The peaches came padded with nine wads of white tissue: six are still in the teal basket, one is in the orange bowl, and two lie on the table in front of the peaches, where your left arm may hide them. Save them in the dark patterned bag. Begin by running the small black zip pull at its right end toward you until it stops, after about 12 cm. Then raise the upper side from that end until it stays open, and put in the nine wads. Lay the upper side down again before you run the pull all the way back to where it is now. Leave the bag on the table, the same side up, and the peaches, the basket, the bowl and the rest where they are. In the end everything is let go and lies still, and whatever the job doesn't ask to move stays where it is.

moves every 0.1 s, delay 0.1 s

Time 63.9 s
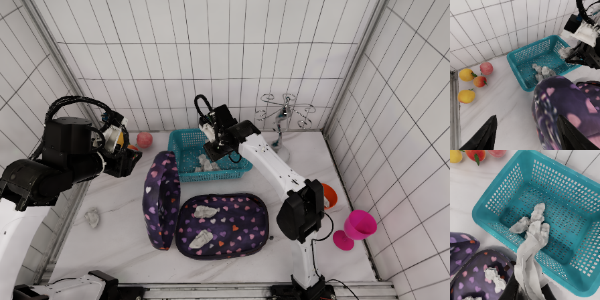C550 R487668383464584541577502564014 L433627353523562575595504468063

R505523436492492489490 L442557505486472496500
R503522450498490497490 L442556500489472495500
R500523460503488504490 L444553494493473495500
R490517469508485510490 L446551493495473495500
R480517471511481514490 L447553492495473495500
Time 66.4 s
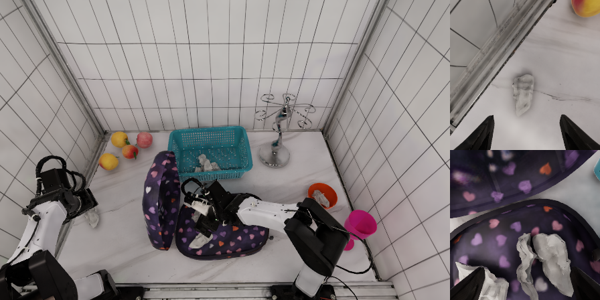C550 R478709343447582523537498593092 L374695346473588539579497561069

R514455513
R522441516
R530439527499506499500
R533445532498511498500
R536465541495519496493
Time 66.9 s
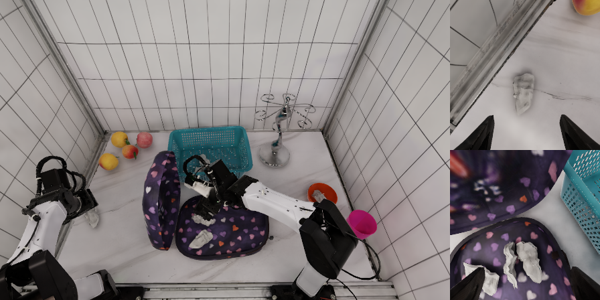C550 R479690353445579527541497591092 L374695346474588539579497561069

R538479549493526494493
R539490557492531494491
R540497562491534493495
R540497559491534494493
R538494557493534494495
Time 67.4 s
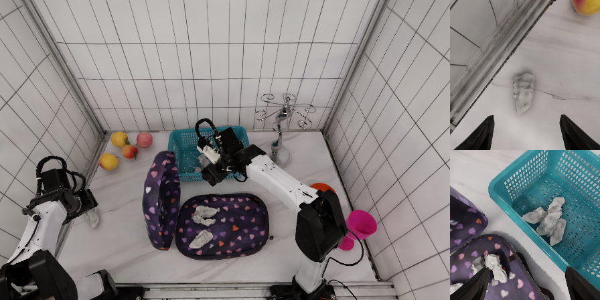C550 R488677377456580541567498575080 L374695346474588539579497561069

R533497540494527495500
R528501526494521495500
R523507509494514495500
R518508503495509496500
R516508499496507496500
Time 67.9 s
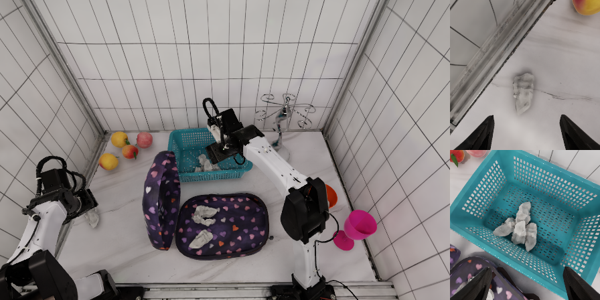C550 R494673391468582548583499556077 L374695346474588539579497561069

R514507500497505497500
R513506500497505497500
R512506501497504497500
R511505501498503497500
R507503501499502498500
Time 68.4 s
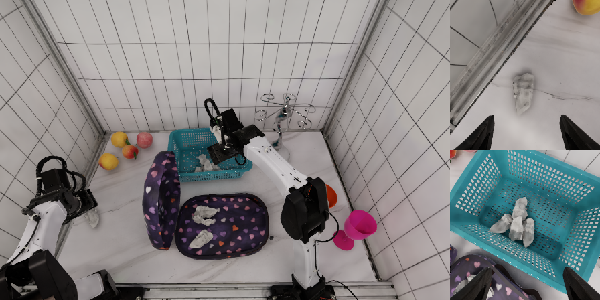C550 R496674391472584547585499553077 L374695346474588539579497561069

R503501500
hold
hold
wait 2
R490507511501502501500 L498511502496502498500
R480515522502504503500 L496523505493505496500
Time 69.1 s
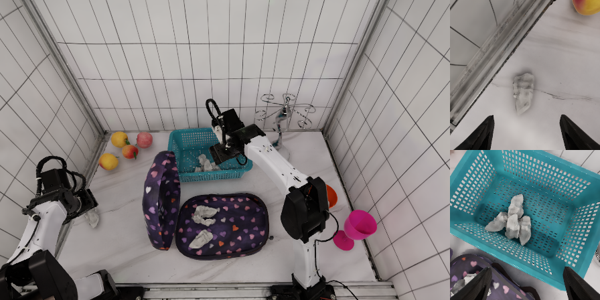C550 R498675391474584547586498551077 L374696345474589538579497561069

R467525536503507504495 L493538509487509494500
R459530545504509505495 L491542513486513493500
R453527546506510506500 L491540515487512493500
R454522544507510507500 L492536515489509494500
R461522538507509507500 L494530512492506495500
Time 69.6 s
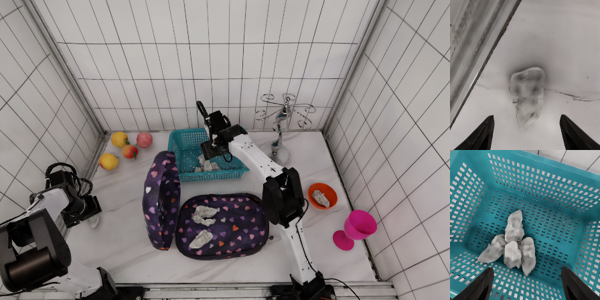C550 R486688406476583550590500543073 L372714346488598518584500554069

R467526534506509506500 L496527510494504496500
R477540523501507502500 L497517508498502498500
R483552514497504499500 L496509508
R489559505495502497500 L497504506
R493560499494500496500 L498504504
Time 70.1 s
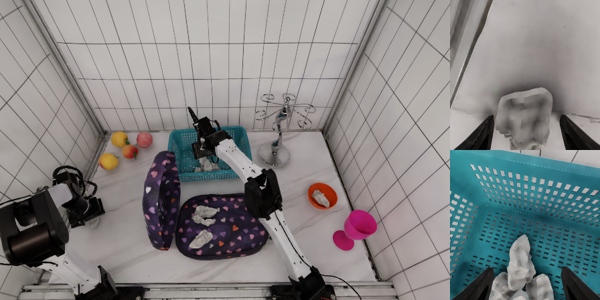C550 R477704417479582553594502534073 L371723348493599512586500552069

R494547498496500497500 L498504502
R493537499 L498504502
R493525499 L499504502
R493518499 L498504502
R492510500 L498504502
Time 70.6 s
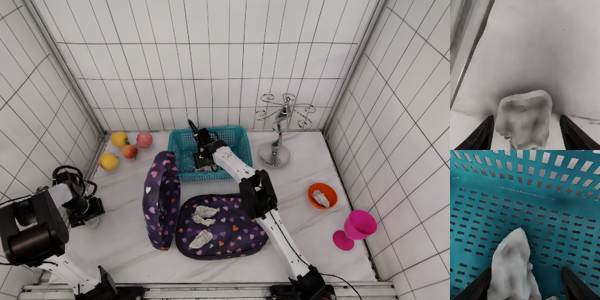C550 R478720417482586548594501533073 L371723348493599512586499552069

R492506500 L498504501
R493507498 L499504501
R494507498 L500504500
R494508497 L500504500
R495508497 L500504500
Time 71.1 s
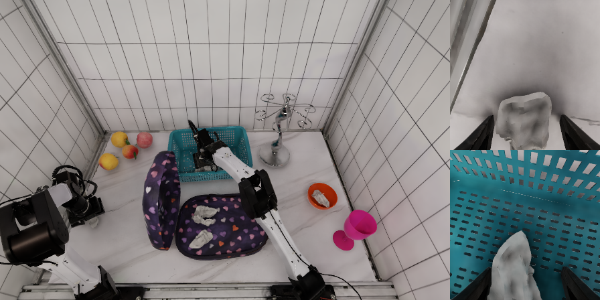C550 R477720417482585550594501533073 L371723348493599513586499551069

R497507497 L500504500
R498505498 L500504500
R500504498 L500504500
R501504498 L500504500
R501504498 L500504500
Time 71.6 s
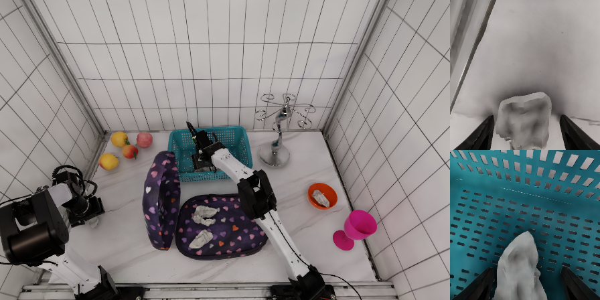C550 R476721417481584550594501534073 L371723348493599513586499551069

R501504497 L500504500
R501504497 L500504500
R501503497 L500504500
R501503497 L500504500
R501503497 L500504500
R501503497 L500504500
R501501499 L500504500
R500499500 L500504500
R500499500499500499460 L500504500499500500460
R500499500499500499460 L500504500499500500460
R500499499499500500460 L501504498499500499460
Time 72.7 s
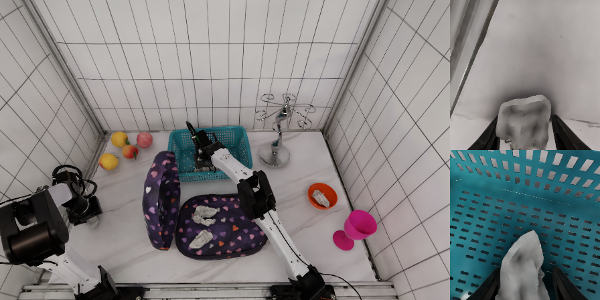C550 R476721417482585550594500533049 L371723349492599514586499551047

R499499500499500500460 L502504496498500499460
R500499500500500500460 L502504496498500499460
R500499500500500500460 L502504496498500499460
R500490499501500501490 L502492496502500501490
R500482499503500502490 L502480497505500503490
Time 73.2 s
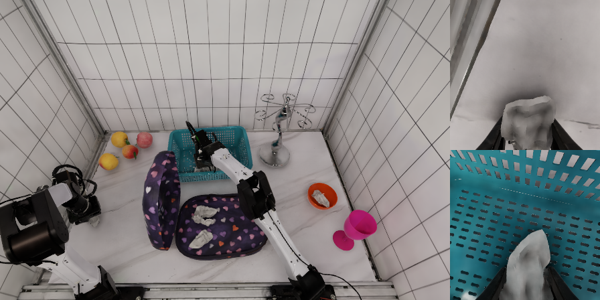C550 R476721417482585550594500533043 L370723349492599514586500551041

R501464499506500504490 L503461497511500506490
R502445499508500505490 L503441499517500510490
R500419500512500508490 L514425504520506509490
R496393506517500511490 L528422505518511507490
R494374509521500513490 L543426504514516504490
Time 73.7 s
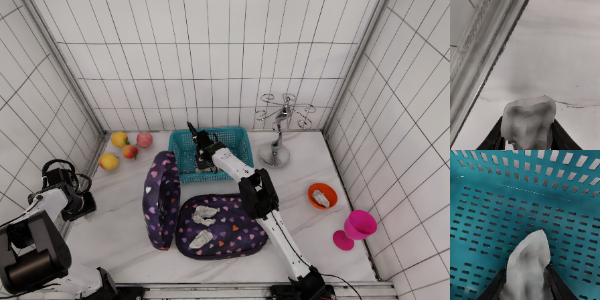C550 R477718414482585549594501534043 L371707350484594530587499550041

R493367511523500515490 L553426504512519502490
R496381505521500513490 L555422505512520502490
R499396500519499511490 L555420503513520502490
R509420479510496505490 L555421501512520502490
R518440460502492500490 L555423498512520502490
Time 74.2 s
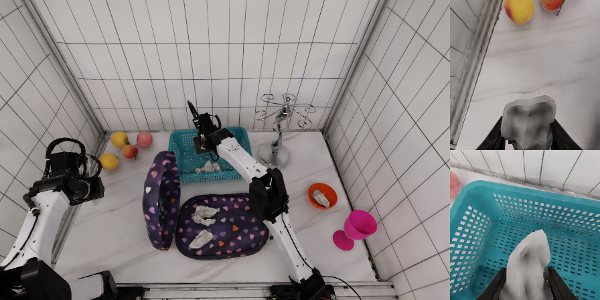C550 R477689415474575561594505534043 L391679355489586550597497526041

R526455442495489495490 L555423497512519502490
R529461432493487493490 L554424496512519502490
R531465426491485492490 L553424493512518502490
R531469423490484492490 L552427490512518502490
R532473423490484492490 L553434486512520501490
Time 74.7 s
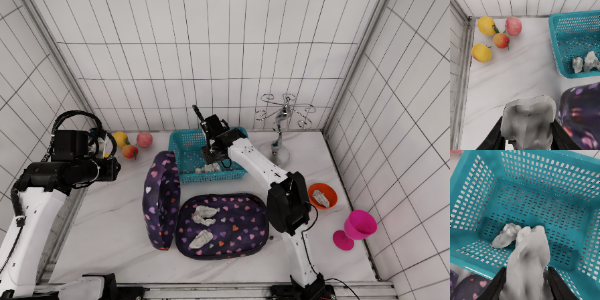C550 R488683391477586545590502544043 L414650359505576565600498495041

R534478422489484491490 L554439481513522501490
R532485426491483492490 L556442475514524500490
R530491432494481494490 L559442471516527500490
R527499438498478496490 L558449464517528499490
R524502445502475499490 L557456460517528499490
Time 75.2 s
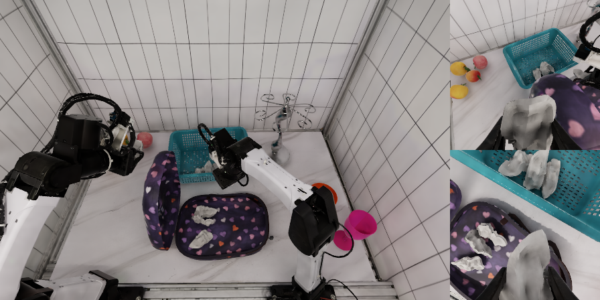C550 R501684362484596522580500559043 L441628353530564570592501460041

R521506448505472501490 L554468452513530501490
R518507451507470503490 L552469446511532502490
R516511451508468504490 L548476439509533502490
R515514451508467504490 L546489434507534504490
R509523463508472505490 L544502432504534506490
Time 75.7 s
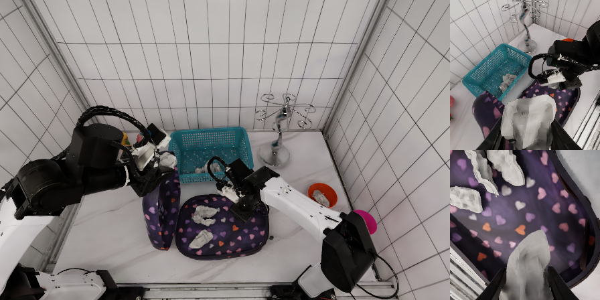C550 R514695336485598510558501582043 L467620333558559556564509423041

R503530476508478506490 L544505432504534506490
R494535494506486505490 L533505446503527505490
R487535505504491503490 L523501460503520503490
R483522513504494503490 L507495478503510500490
R485514513503496502490 L498490489503505498490
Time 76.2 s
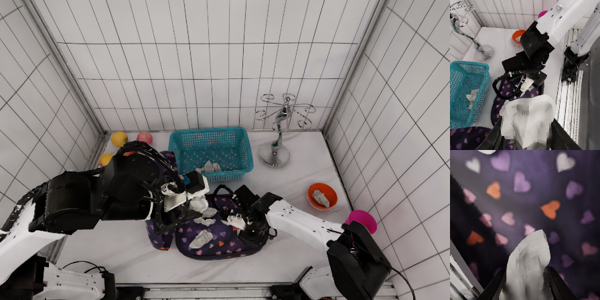C550 R519712325488599503541503591043 L485626311569566530527514405041

R488502511504497504540 L494486493502502496490
R491495509505497504540 L493486495502501496490
R491491509506497505540 L493486495502501496490
R492491508505497505513 L493486495502501496490
R493491507505497505509 L493487496502501496490
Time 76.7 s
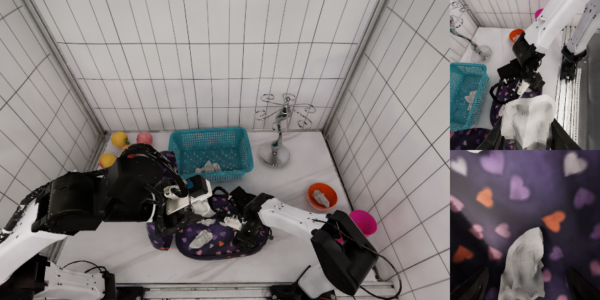C550 R517716326489599502540503592086 L486626310570566529525515404041

R493491506505497504500 L494489497501500496490
R494491505504498504500 L495492498
R495491504503499503500 L498496499
R496493504503499503500
R496481509 L501502500
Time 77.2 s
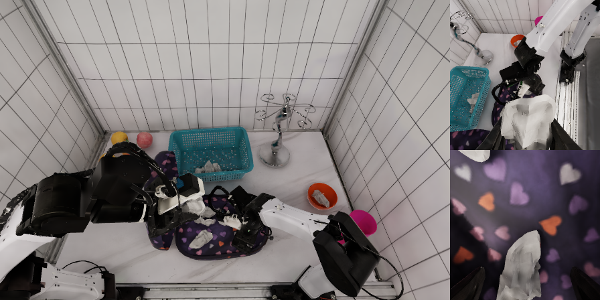C550 R517715327487599504538502593092 L484622309572563529525516405041

R495468514 L501502500
R495450522 L501502500
R497442525 L501502500
R500449533499508500500 L501502500
R500463538497513500500 L501502500
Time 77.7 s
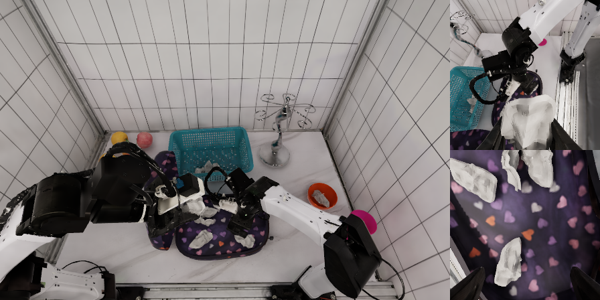C550 R511696337480597512537497593092 L484622309572563529525516405041

R497482549498521502493 L501502500
R492491560499527505493 L501502501
R487493570502531509491 L501502501
R483492578505534511495 L501502501
R480490584508535512493
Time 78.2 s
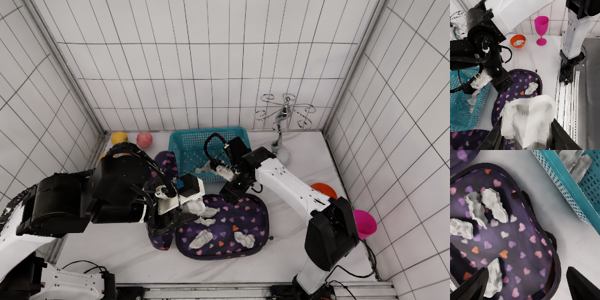C550 R506685359476595521558497581083 L484623309572563529525516404041

R480489587509536513495
R486493573508531510495
R493497558506527508500
R500502535503519504500
R504504522502513502500
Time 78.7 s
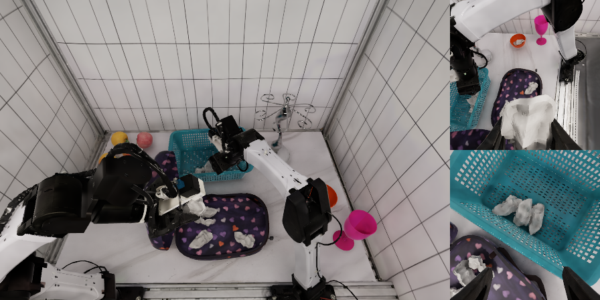C550 R497680384472588538581500559075 L484623309572563529525516404041

R506507515501509501500
R506508513501507500500
R506508513500507500500
R506508512500506499500
R505508510500505499500
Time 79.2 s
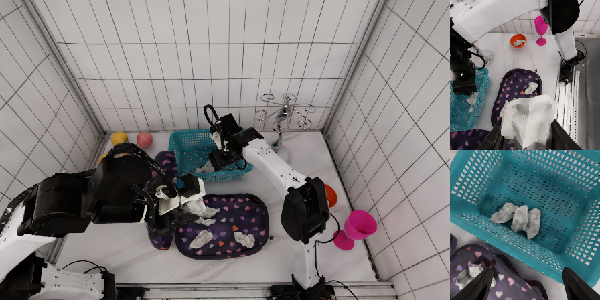C550 R497680387473588540584501554075 L484623309572563529525516404041

R503505507500503499500
R501501504
R500498502
R499498501
hold
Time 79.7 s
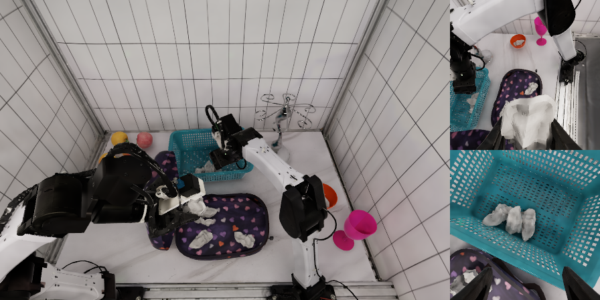C550 R498681389475588541586500551075 L484623309572563529525516404041

hold
R500502499
R500502499
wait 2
L503514502501498503490
L506528505502496506490
L509551510503491510490
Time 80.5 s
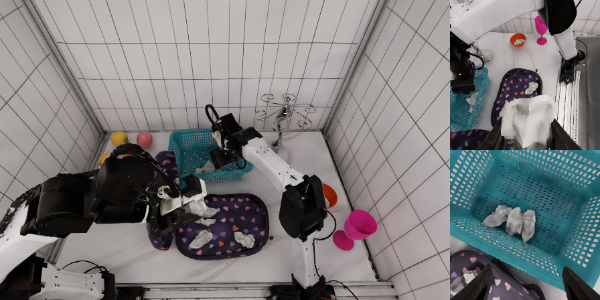C550 R498681389475588541586500551075 L485626309570565530525516405041

L511561513505488512490
L512565517507485512490
L514563520508484511490
R492506507499501502500 L516564523508483510490
R484512515498503503500 L518567524508483511490
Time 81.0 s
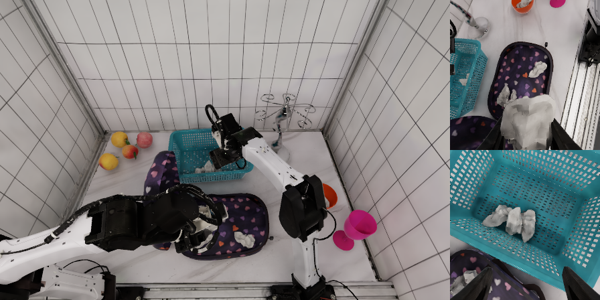C550 R498681389475588541586500551075 L489655313550577539532525409041

R473518526496505505490 L517568523509483512490
R466521531495506506490 L518567522509483511490
R466520529494507507490 L517566521509483511490
R468519522493507507495 L515565521509483511490
R474526510491505504495 L512561520508486508490
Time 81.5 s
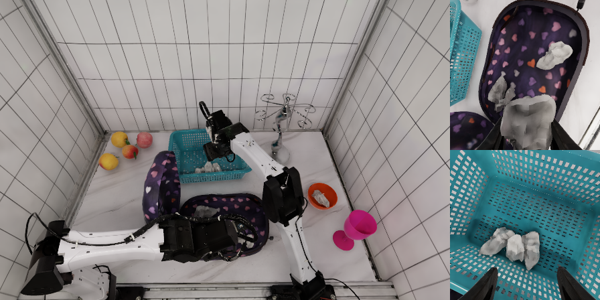C550 R489690403474588541589506544063 L496688320524583551541539417041

R478532501489504501500 L508559520507490505490
R486547488486502497500 L504551518505494501490
R492557480485501495500 L504544519505496499490
R496553478487500495500 L505529516504497498490
R496545482490500497500 L505518514504498498490
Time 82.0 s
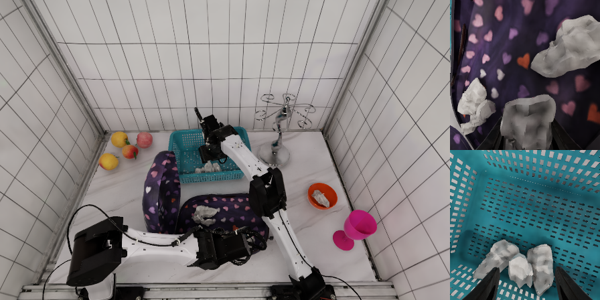C550 R484704406477592532592509539059 L498712324513582555545545423041

R494530490495500499500 L503507509504500499526
R492520494 L500502506503500501526
R492511495 L496501505503500503524
R492508495 L496504500500501504500
R493506493 L496504499500501504500
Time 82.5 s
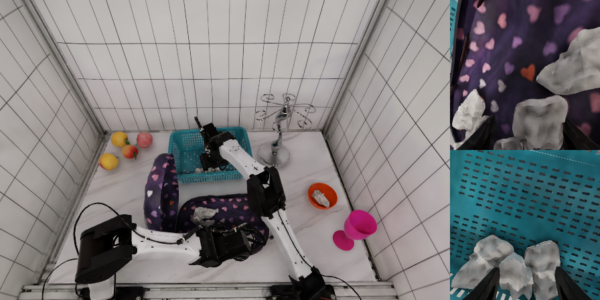C550 R484713404479594528592509538059 L500714328515580559549545426066

R493506493 L495504499500501504500
R494506492 L495504499500501504500
R493505492 L495504499500501504500
R494504493 L496504499500501504500
R496501496 L496504499500501503500
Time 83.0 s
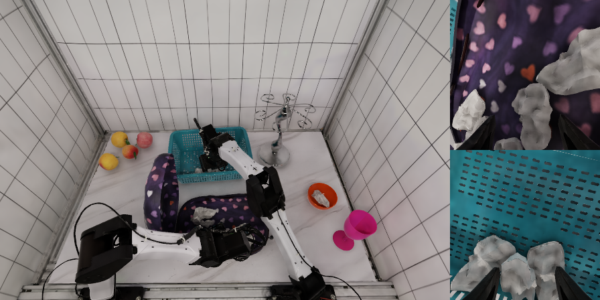C550 R483714403479594527592509538059 L500715328515579559548546426066

L496503499
L497503498
L497503498
L497503498
L498503498
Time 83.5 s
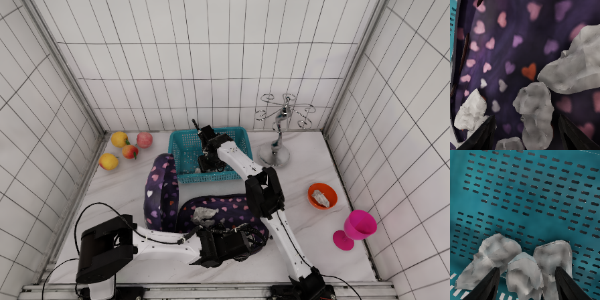C550 R482715402479594526592510539059 L499715328514579559547547426066

L498503498
L498502498
L499502498
L499502498
L499502499
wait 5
R500502499500499500489 L499487494
R500505500500499500489 L498472490
R500506499500499500487 L496449484
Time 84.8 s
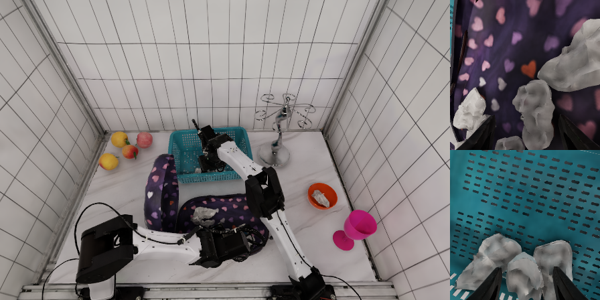C550 R482715402479594526592510539052 L498715328512580559546548425066

R500506500500500500493 L499426480500500496500
R499504501501500500460 L500407484500502487500
R499501501501500500460 L497397491500504481500
R500501501501500500465 L490396493499507478500
R500501501501500500465 L490397493498510478500
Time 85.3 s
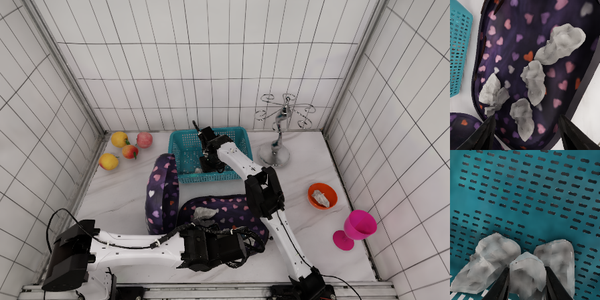C550 R482716401479594525592510539035 L495694318518582554541543420066

R500501501501500500465 L491397493498512478500
L490397493498513477500
L488397492498513477500
L486397490498513477500
R500492503502500501490 L484399491498514477500
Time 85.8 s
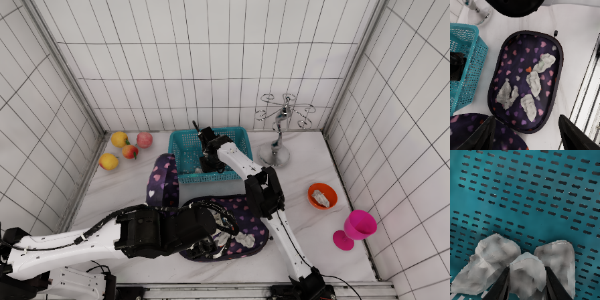C550 R482716402479594526592510539035 L491661313545578543536528411066

R500483506502500502490 L481402493498514477500
R499469510504500503490 L474412503499510478500
R498455513506499504490 L469419509500506479500
R498436512510499506490 L461433522502492481500
R502429506510499506490 L456440531504481483500
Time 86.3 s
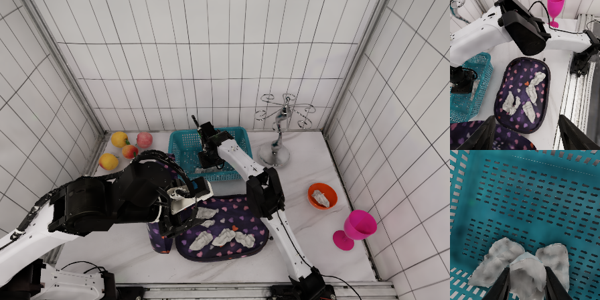C550 R480708405475592531591511539035 L483633316563569534533516407066

R504425500510499506490 L450450544505472485500
R503406500514499509490 L444454555505466484500
R503406499516499510490 L440459560506463484500
R505416496515499510490 L438460558507463484500
R510440485509498505490 L439464547507470485486
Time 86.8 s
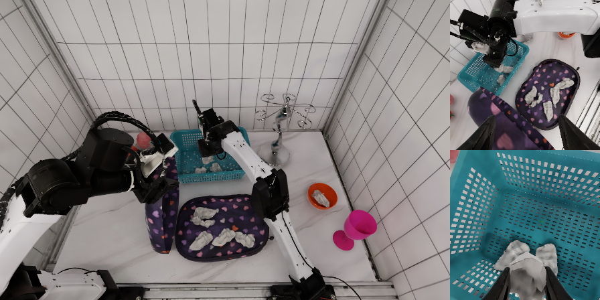C550 R481687405469586541590513540035 L463626336551566555566512426066

R514462477504496500490 L440468540506477486486
R519478465500494496490 L441479530505485488470
R523483456499492494490 L443488521504492490477
R528480445498491492490 L455504510504499492477
R530476440499490492490 L468514501505503494488
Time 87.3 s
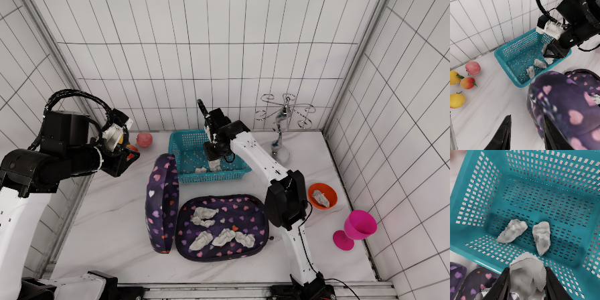C550 R489682392472589536589510544035 L435628352536567565588500452029

R532478434498488491490 L486519492510507496494
R534485427496487489490 L496514490515508497500
R533496430497483488490 L501502494519507498500
R532506435497479489490 L501490500520505498500
R529516443499473490490 L499477508520503499500
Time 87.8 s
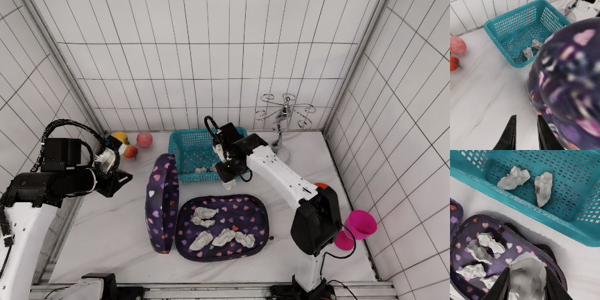C550 R502680366478594526583504556035 L429648347542570557585491448020

R525522449501468492490 L498472509518501499500
R522527452502462494490 L498470509516500500500
R518528454503459497490 L498471507515500500500
R511533466504464499490 L497473506514499500500
R504539477504470501490 L497473506514499500500
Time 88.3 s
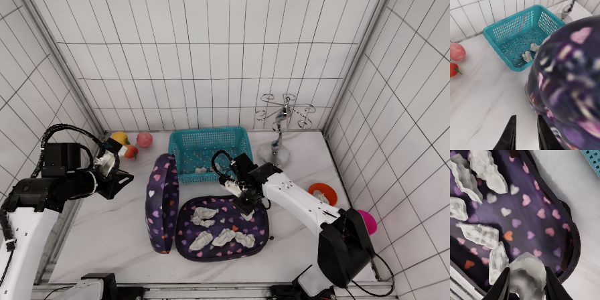C550 R516696343484598513557498582035 L430649347544567559584493446020

R496540492502480501490 L497475505512499500500
R490539501499488501490 L498481505509500501500
R487526508498493500490 L499488504505500501500
R488519506496495499490 L499492503503500500500
R491507503497496500540 L500496502
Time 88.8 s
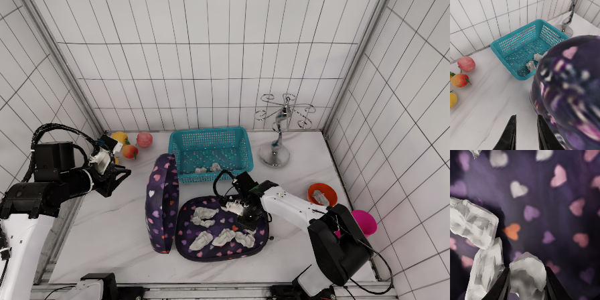C550 R518713339485599507540499591035 L429643349544561566584499446020

R492499501499497501540
R494496500499497501540
R494495500499497501513
R494495499499497501509
R494495499 L500502500
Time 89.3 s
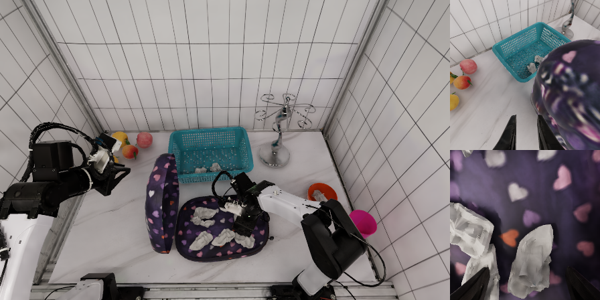C550 R517715340486599506539500592083 L429642349544560567584499446020

R495495499
R496496500
R498498499
R508486500
R516472501
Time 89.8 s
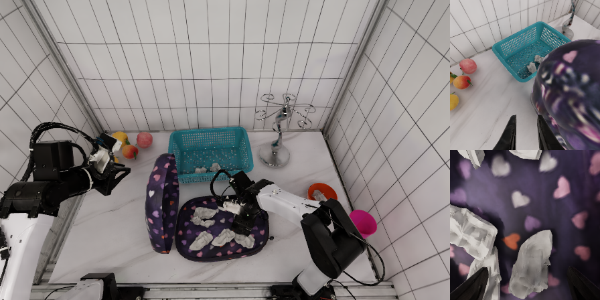C550 R516714340484599506537501593085 L429642349544560567584499446020

R529453505
R540438507
R553442508500511500500
R561455505498520498500
R572478504494533497493
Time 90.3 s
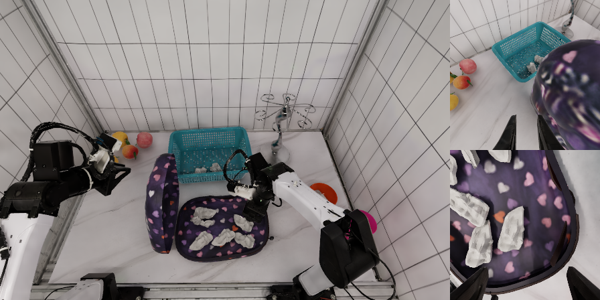C550 R527696346483598509543499590085 L429642349544560567584499446020

R577491506493543497493
R581496510495550498491
R581496514497553497495
R581497517497554497492
R580500519497554496494
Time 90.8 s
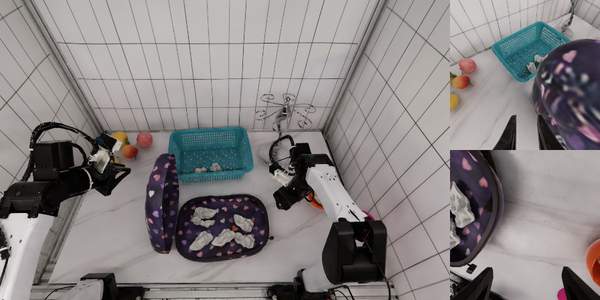C550 R557692351489599509585504553073 L429642349544560567584499446020

R581503519496555496492
R581503518496556496495
R567501514497547496495
R552500509497538497500
R529499501498523497500
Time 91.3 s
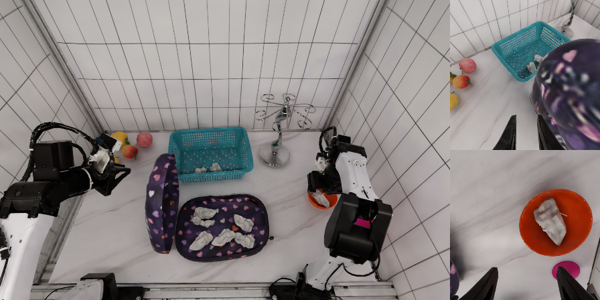C550 R586693360498600509600503491063 L429642349544560567584499446020

R516499498498514498500
R509500495498508498500
R508500496498506498500
R508500497499505497500
R508500497499505497500
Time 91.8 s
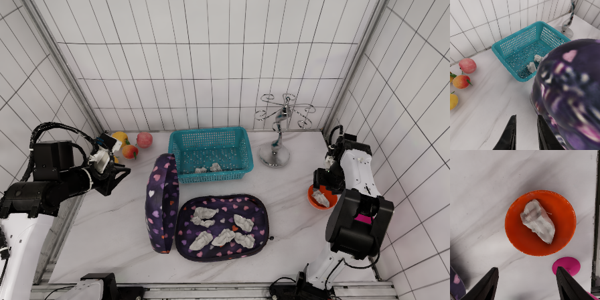C550 R590693361499600508598503479062 L429642349544560567584499446020

R507500497499504498500
R506500498500503498500
R504500499
hold
hold
